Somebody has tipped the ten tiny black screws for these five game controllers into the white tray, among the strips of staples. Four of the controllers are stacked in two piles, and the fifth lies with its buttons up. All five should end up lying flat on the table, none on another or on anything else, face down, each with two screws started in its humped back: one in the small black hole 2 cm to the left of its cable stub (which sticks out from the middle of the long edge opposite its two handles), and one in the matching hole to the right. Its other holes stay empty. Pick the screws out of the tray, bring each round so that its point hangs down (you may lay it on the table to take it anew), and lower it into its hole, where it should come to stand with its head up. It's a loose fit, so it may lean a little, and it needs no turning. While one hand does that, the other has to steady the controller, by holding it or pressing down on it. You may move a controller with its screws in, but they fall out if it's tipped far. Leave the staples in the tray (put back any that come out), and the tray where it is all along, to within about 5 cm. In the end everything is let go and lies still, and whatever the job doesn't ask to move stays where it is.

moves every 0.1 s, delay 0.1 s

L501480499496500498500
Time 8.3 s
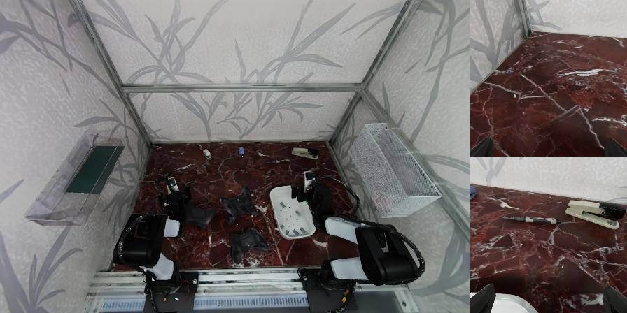C552 R580703369491538592599491514093 L423710364462536585592510537094

L502461498492500497500
L507457495487500494500
L511472490480500492500
L514508480469501490500
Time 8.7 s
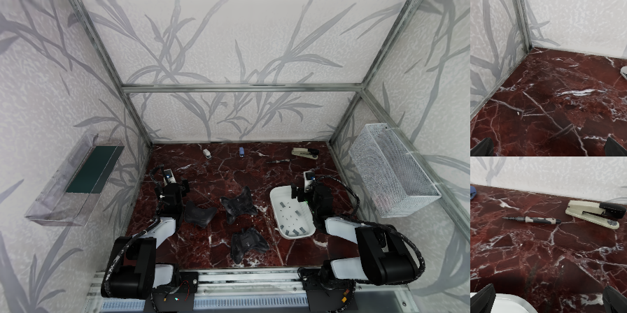C552 R580703369491538592599491514093 L424693366462536586592506538094

L517528473463501490500
L519528470464501489494
L520519470467500489494
L519516471469500489495
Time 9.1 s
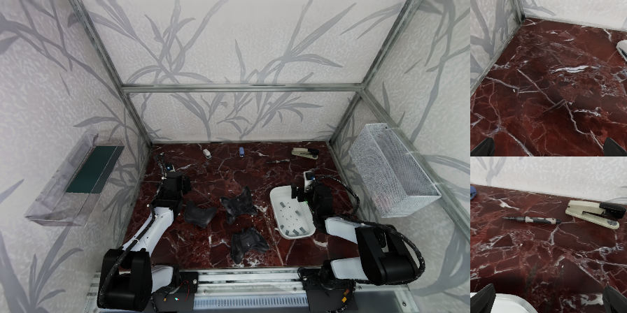C552 R580703369491538592599491514093 L428693363468561573594507535090

L519517471469500490500
L518519470469500490500
L519517469469500490500
L519515469469500490500
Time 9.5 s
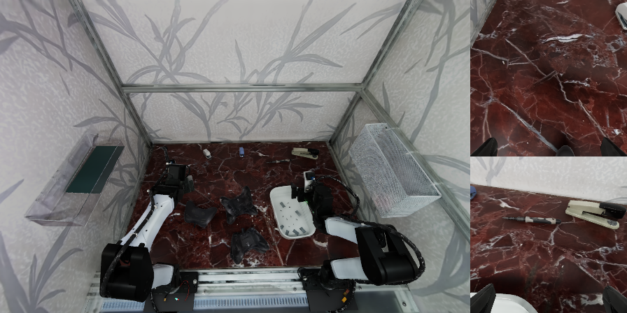C552 R580703369491538592599491514093 L434694359476579556594506532087

L520513469470500490500
L519514469470499490495
L519514468470499490495
L518516468469499490500
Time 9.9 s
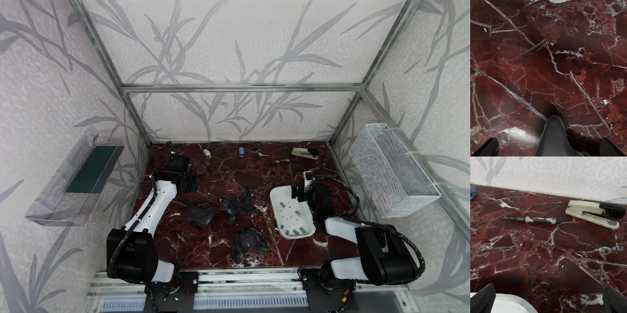C552 R580703369491538592599491514093 L440696356485592536595503531084

L518517467469500490500
L514521470474500492500
L509523473479500494500
L505521477484499496500
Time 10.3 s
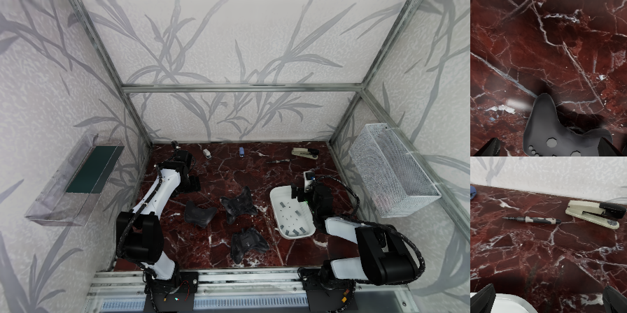C552 R580703369491538592599491514093 L444701352495599515596501529083

L502518481487499497500
L501516483489499498500
L500516483489499499500
L499516484490499499500
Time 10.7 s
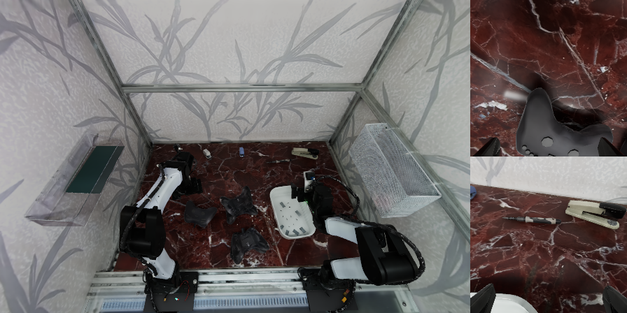C552 R580703369491538592599491514093 L446704351499600509596499529083

L499517484489499499500
L498517484490499499500
L498515484491499500500
L497511485492499500500
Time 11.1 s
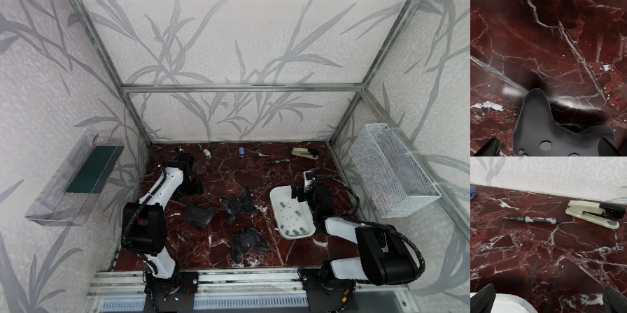C552 R580703369491538592599491514093 L447707351500600505596499529083

L497509485492499500500
L497508486493499500500
L497508486493499500500
L497507486493499501500
L497506487493500501500
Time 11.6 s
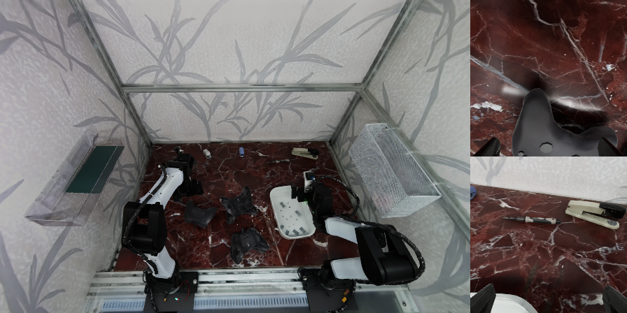C552 R580703369491538592599491514093 L447708350500600504596499529083

L498504489494500501500
L498502491496500500500
L499501494
L499500497
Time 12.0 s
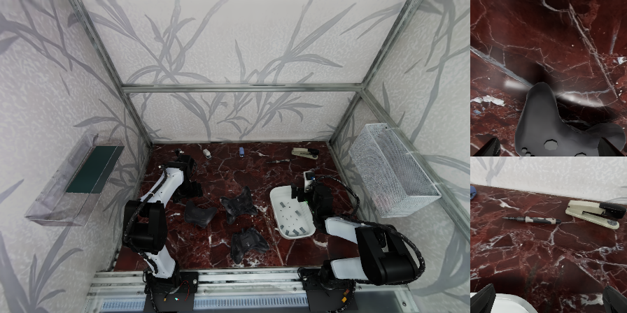C552 R580703369491538592599491514093 L446710348500600499595501530083

hold
L501498501
L501498501
L500498502
L500498502
L500498502
L500499502
L500499501
L500498501
L499513499
L497527497
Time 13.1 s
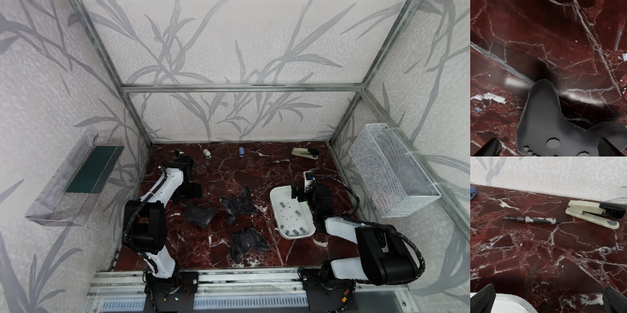C552 R580703369491538592599491514093 L446710347500600498595501530083

L497537497
L498539501
L500531507504501500500
L501525508503501500500
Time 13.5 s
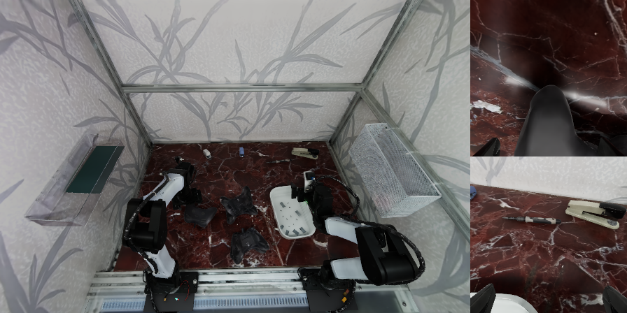C552 R580703369491538592599491514093 L445720344500600496595501530083

L501516508503501500488
L501510507502500500488
L500507503501500500493
L500507500
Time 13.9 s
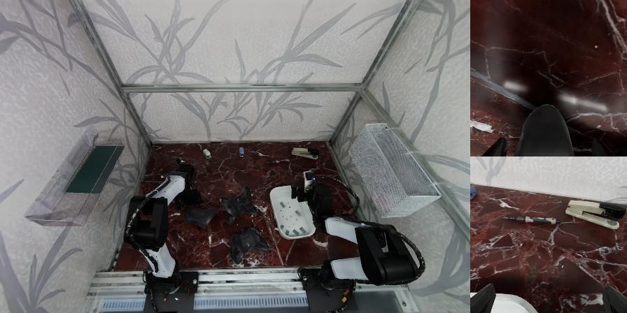C552 R580703369491538592599491514093 L445723346500600499596500529071

L500507500
L500507499
L500506499
L500504499
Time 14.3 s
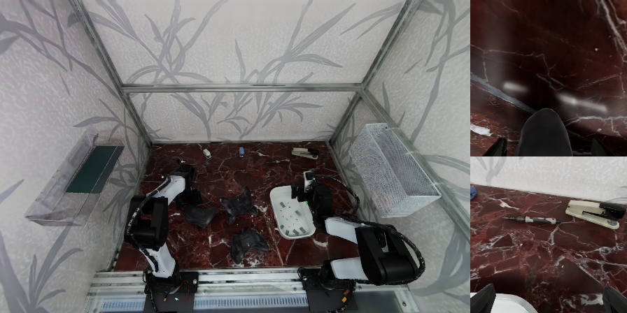C552 R580703369491538592599491514093 L445724346500600499596500529071

hold
hold
L500500500500500500460
L500500500500500500460
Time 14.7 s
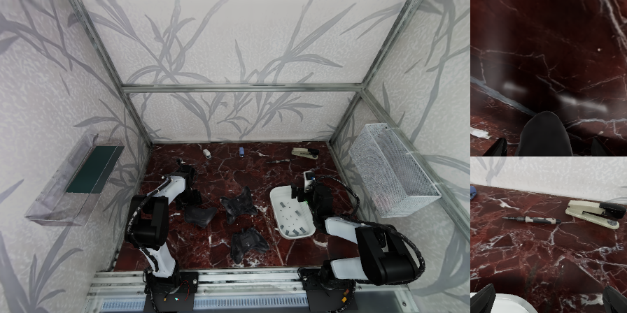C552 R580703369491538592599491514093 L445725346500600499596501529062

L500500499500500500460
L500500499500500500460
L500500499500500500460
hold
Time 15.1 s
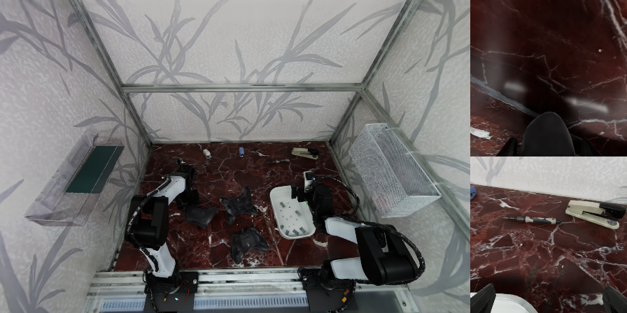C552 R580703369491538592599491514093 L445725346500600499596501529054

hold
R498477504499499501500 L501477502
R496455507 L501454505
R483443507496495506500 L506434508505500497490
R471446504492491511500 L510421511512500495490
R461475494483487514500 L516428506517501491490
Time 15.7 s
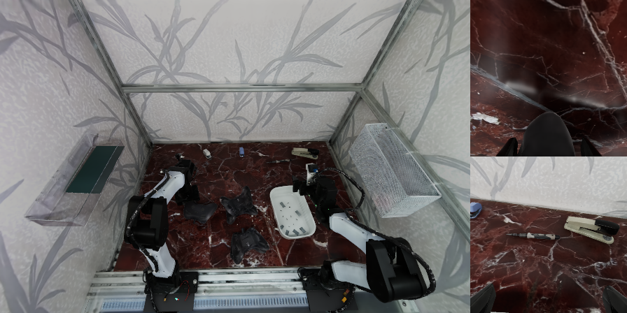C552 R578688373488535593599493515093 L445715349500600501596500529054

R457499487476486516500 L520437503520502489490
R457508482474486516500 L523449506522502487490
R456505481475487517500 L526456509523503486490
R457503481476488517495 L528460511525503485490
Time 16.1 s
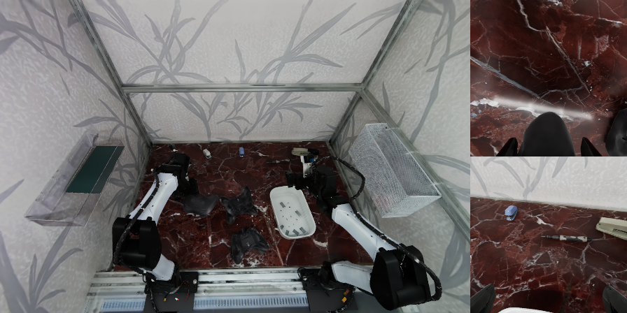C552 R566682372471547583595509528093 L449699349508598518595487527054

R457502479476488517495 L529458515527504485490
R459500477475489517495 L530454516529504484490
R460497475475489517500 L530450518531505483490
R461495473475490517500 L530448517532506483490
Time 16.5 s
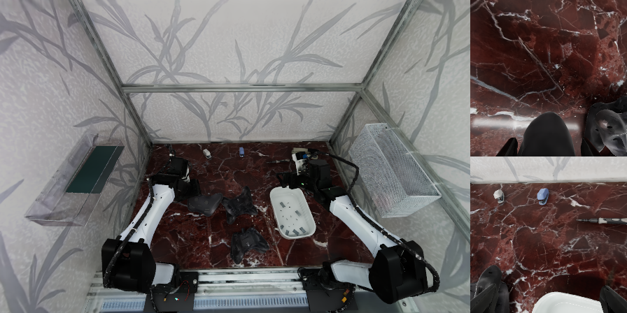C552 R554681367454557568589530535088 L455693349519591536594473520054

R462494471474490516500 L530445516533507483490
R463494468473491515500 L531442514534508483490
R464492467472491514500 L531439512534509482490
R466491465472491514500 L531436509535510482490
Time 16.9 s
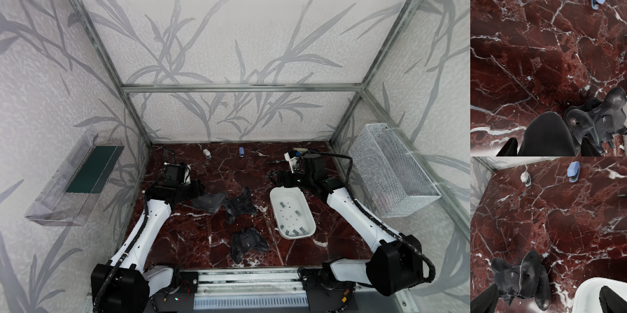C552 R543679361440562550580550534087 L460686349531579553591459508054

R468489464471492513500 L530433507536510483490
R470488463471492513495 L530431502536511483490
R471486461470492512495 L529428499537512483490
R473485460470493511500 L527426495537513483490
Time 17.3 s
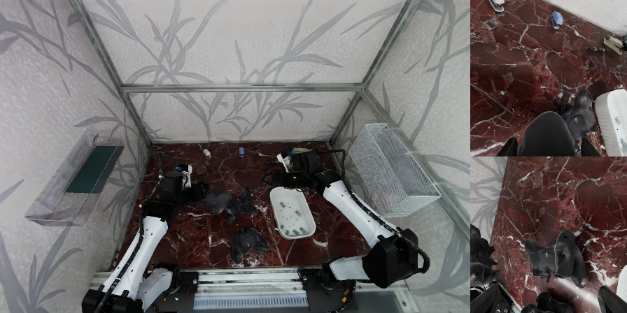C552 R534675353429564530571566526084 L466678348543562566586449491054

R474483459469493510500 L526425491538513483490
R476482459468494510500 L525424486538514484490
R477480459468494509500 L525424481539514484490
R479479458467494508500 L523423477539515485490
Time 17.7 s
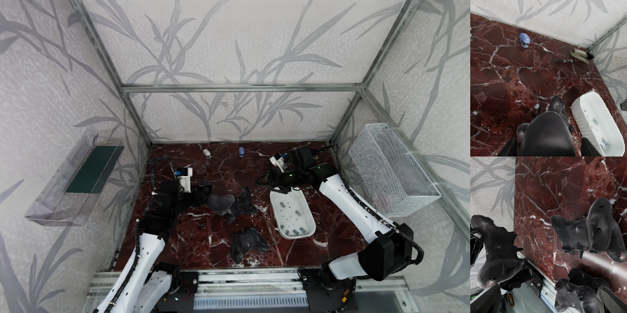C552 R526670345422562510563577512083 L471669343555541573578445471054

R480477457467494508500 L521424472540515485490
R482475458467494507500 L519425468540515486490
R484475458466494506500 L517427463540515486490
R489481467474496504500 L513434471533512489490
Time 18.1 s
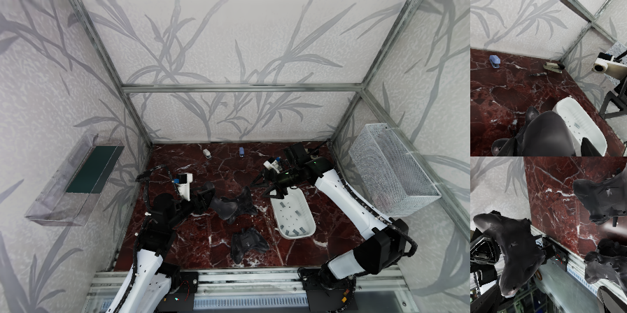C552 R519664335418557490557582494083 L476661336566518573569447450054

R491480467473496504500 L510436467534512489490
R491478466472496504500 L509438463534512490490
R492480472476496503500 L507446466531510491490
R492479472476496503500 L506449474525507492490
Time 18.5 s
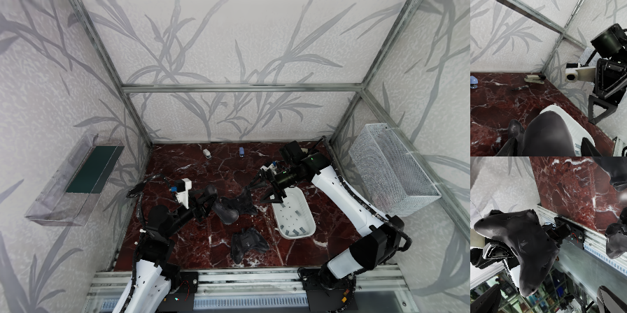C552 R516658328417551477555581479083 L479655329574501568560454435054

R493480473476497502500 L503453483521505493490
R493479473476497502500 L502459488517503494490
R495483478481497502500 L501462489515502494490
R497484480482497502500 L500464490514502495490
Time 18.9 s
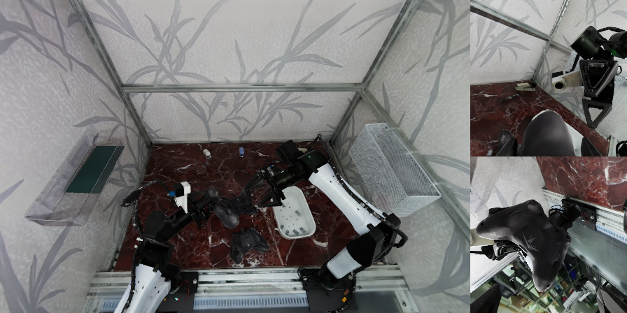C552 R514654323417545467555577467083 L480651326576493564557459428054

R498486483483497501500 L500466490514501495490
R497486483484497501500 L499469492512501496490
R497486483485498501500 L499474494510500497490
R498487483486498501500 L499479495508500498490
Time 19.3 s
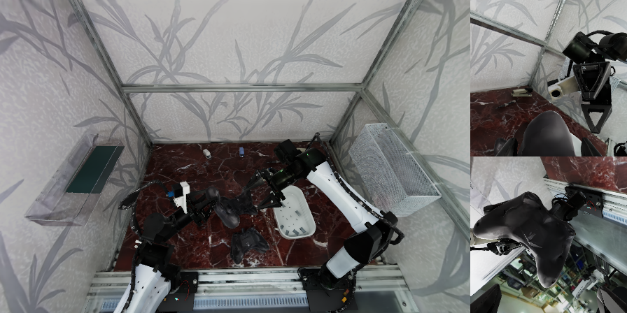C552 R513651321417541462555574461083 L481647325577488562554462425054

R498487484486498501500 L499485497505500498490
R498485485486498502500 L499493499
R498488487488498501500
R499491489490498501500 L500502501
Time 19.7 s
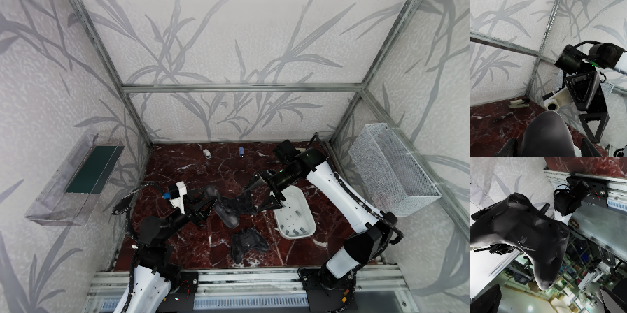C552 R512649318417538459555571456083 L480642323577482561553467422054

R500493490491498501500 L500504502
R500494491492498501500 L500504502
R500494492493498501500 L500504502
R500494492493498501500 L500503502
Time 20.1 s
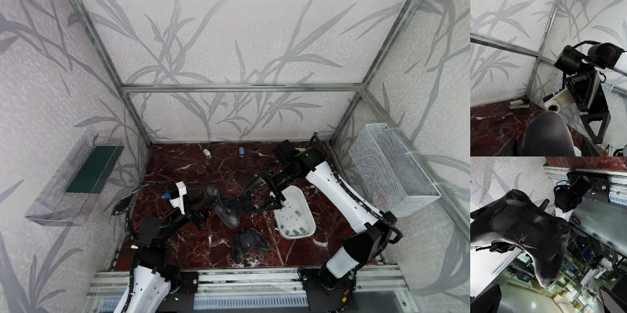C552 R512648317417537457555570454083 L480641323577481561553467422054

R500495493495499501500 L500504502
R500497495497499501500 L500503502
R500498497 L500503501
L500502501
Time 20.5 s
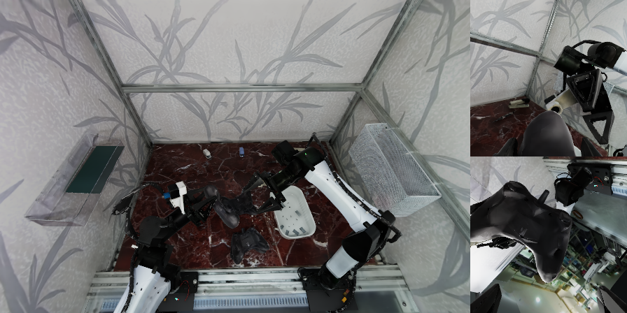C552 R512647316418534455555568451083 L480642323577482561553466422054

hold
hold
hold
hold
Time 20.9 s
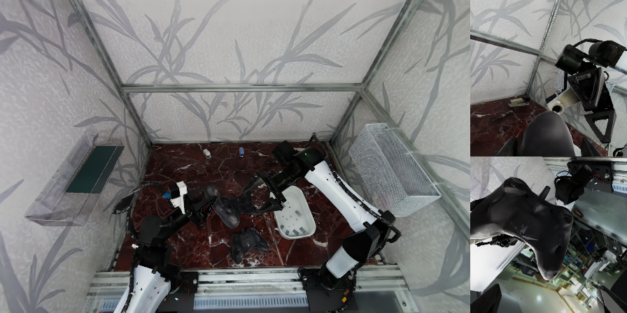C552 R512646316418534454555568451083 L480642324577483561553466423054

hold
R488504492500500501500
R476508484499500503500
R476507483499500503500
R474501486501502505500
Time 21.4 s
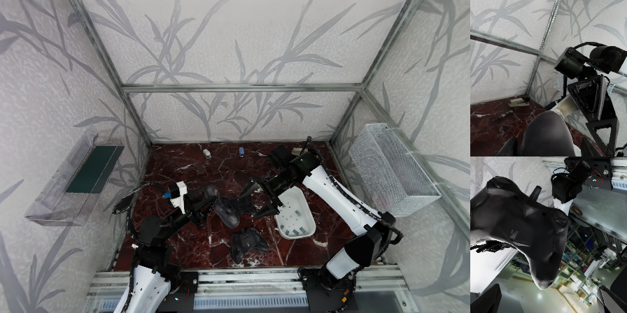C552 R508650311419533451557565450083 L480642323577483561553466423054

R474496493502504506500
R476498494502504505500
R477497495503504504500
R480497499504504503500
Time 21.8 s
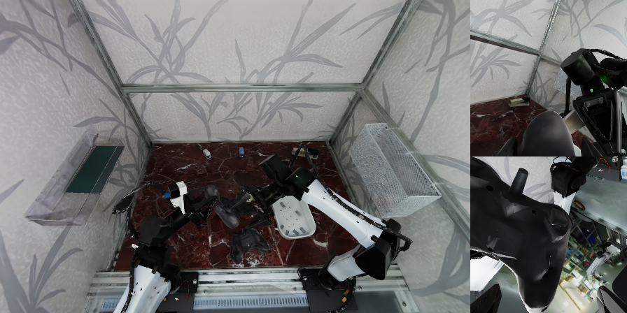C552 R501651304419529449555566449083 L480642323577483561553466423054

R483497501504505502500
R486497502505505502500
R489498502505505501500
R490498502505505501500
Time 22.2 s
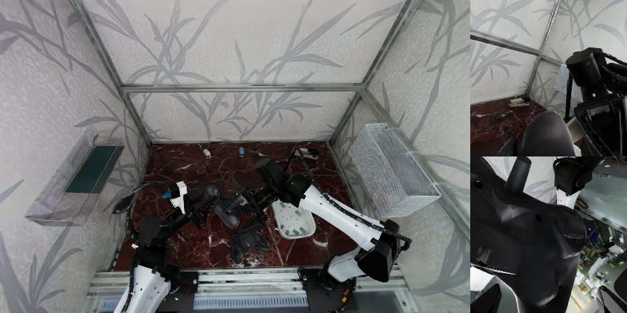C552 R496652302419528449555566448083 L480642324577483561553466423054

R491498502505505501500
R491498502505505502500
R492498503505505502500
R494497504505505502488
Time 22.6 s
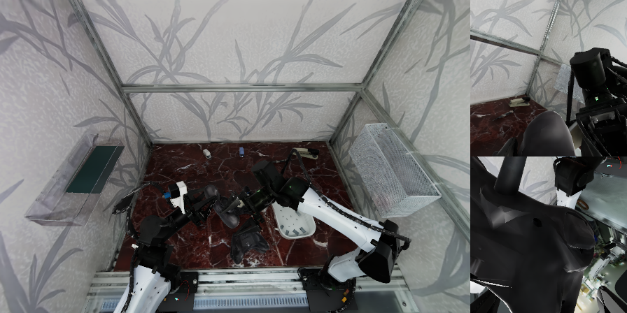C552 R494652300419528449555566448083 L480642324577483561553466423054

R497496506505505502488
R498496507505505502493
R499496506505504502500
R499497506505504502500
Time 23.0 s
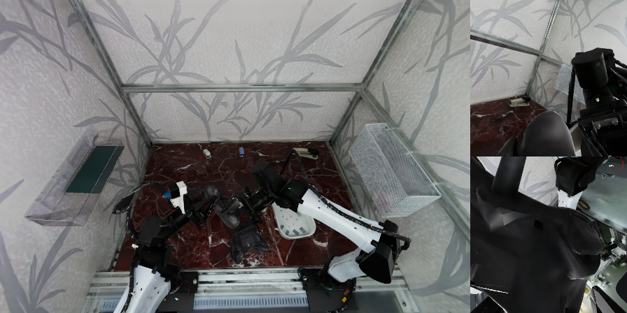C552 R493652300418528450554566448071 L480642324577483561553466423054

R499497505504503501500
R499498504503502501500
R499499503
R500500502501501500460
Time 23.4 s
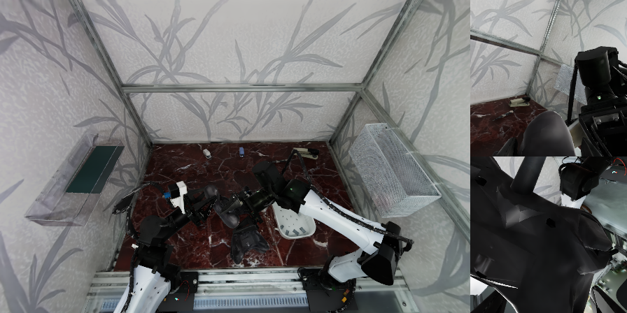C552 R493651301417529453552568449071 L480642324577483561553466423054

R500500501500500500460
R500500500500500500460
R500500500500500500460
R500500500500500500460
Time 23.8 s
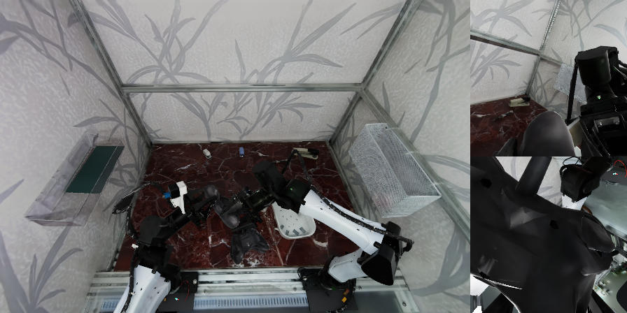C552 R493651301416529454552569449058 L480642324577483561553466423054

hold
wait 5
L499500500500500500528
L499500500501500500528
L500500500500500500524
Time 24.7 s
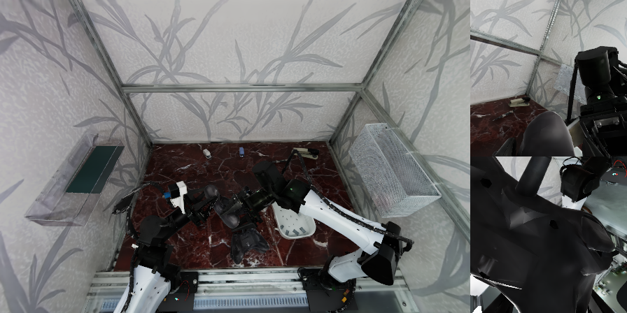C552 R493652301416529454552569449058 L480641323577482561553466423067

L501505500
R500498499 L501508501
R500498499 L500508501
R501498499 L500508501
R500498499 L501508501
R500498499 L502508500
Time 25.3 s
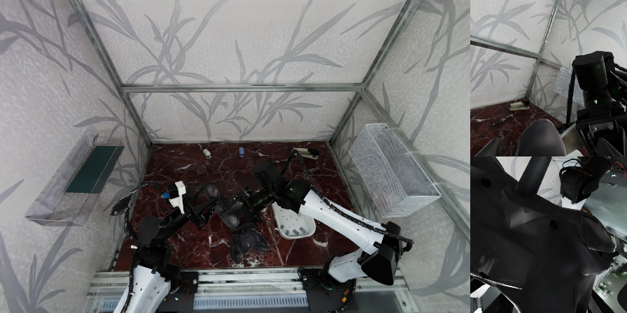C552 R493652302416530454552568449058 L480640323577481561553467422080

R500498498 L501507500
R509497505 L500505501
R518495512 L500504500
R528493520 L501504500
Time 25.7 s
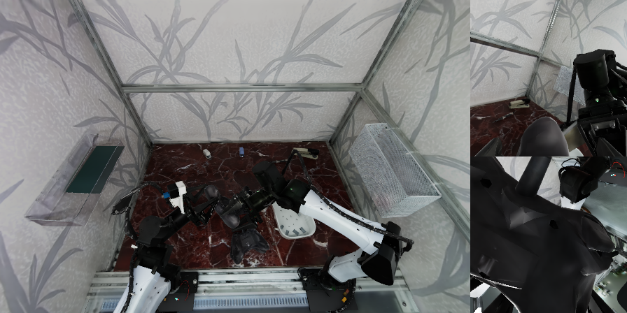C552 R494652302416530454552568448058 L480641323577482561553466423080

R534489525 L501503500
R528490518501497502490 L501503500
R523504518505495497490 L501502500
R519518520509494492490
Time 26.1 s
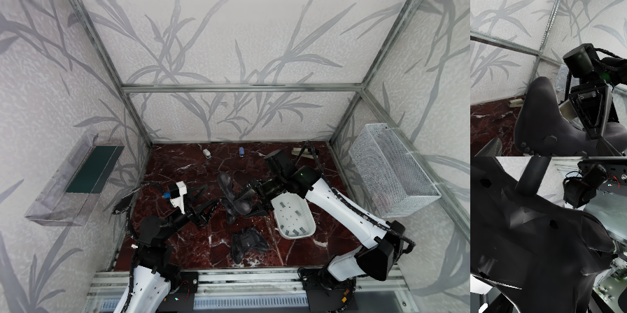C552 R503649312415531458550570449058 L480642323577482561553466423080

R513517514508494492490
R516523518511495489490
R519526521514495487490
R515520518511496489490
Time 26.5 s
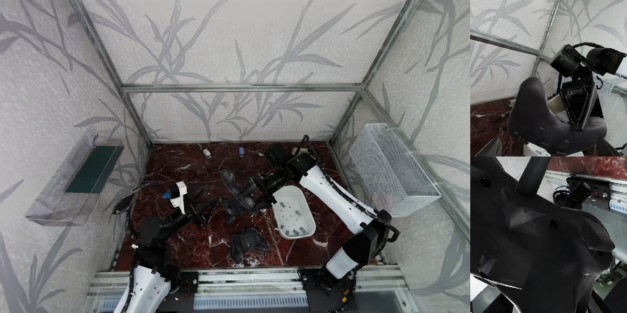C552 R506653319419540458557571459058 L480642323577483561553466423080

R517525523512497487490 L506505504493500499500
R519528523513496485490 L512510508485501498500
R515523519511496487490 L511510508485501499500
R517525524512496486490 L511509511482499499500
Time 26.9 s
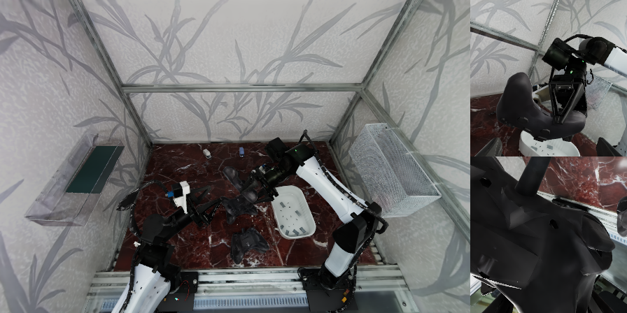C552 R510658327424554463564571471058 L483645324579487560551460424080

R519528526513496484490 L512506510481498499500
R516523521510496487490 L510501506486499498500
R518526524511496485490 L511506507483498499500
R520528527512496483490 L513511506480497501500
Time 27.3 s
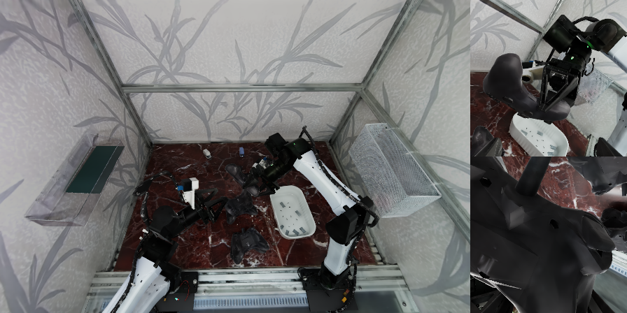C552 R513664335431566470572568483058 L488650326580498560549446432080

R517522522509497486490 L511505504485498501500
R519525525510496485490 L512509503483497502500
R522528527511496483490 L512514503481496503500
R518523522509496486490 L511509502485497503500
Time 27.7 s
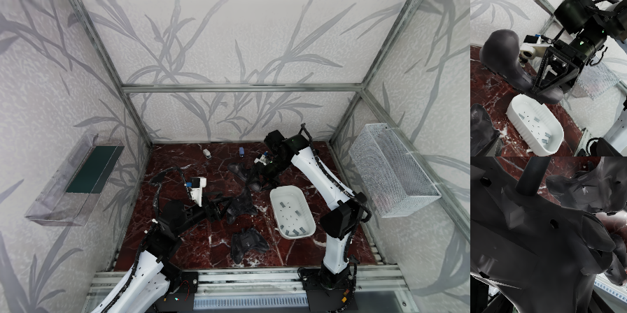C552 R517669343439576478579561494058 L492656327580512558551435444080

R520526525510496484490 L512510499485496504500
R521527529512495483490 L513515498482495506500
R518522524510496485490 L511510497486496505500
R520525527510496484490 L510512496485495507500
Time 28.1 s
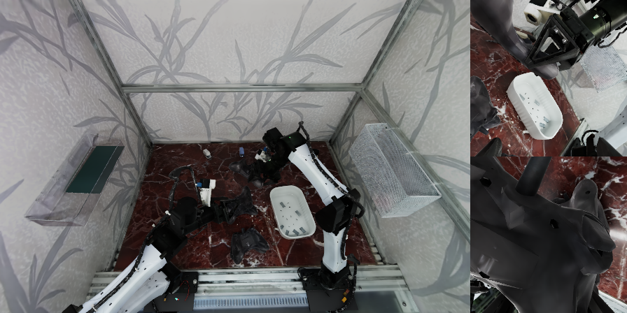C552 R520674351449585486585552505058 L498663325579528554554428457080

R522527531512496483490 L509516495484495509500
R518522527510497486490 L509511494488496507500
R520524531511496484490 L508516492487495510500
R521525535513495482490 L507519489486494512500
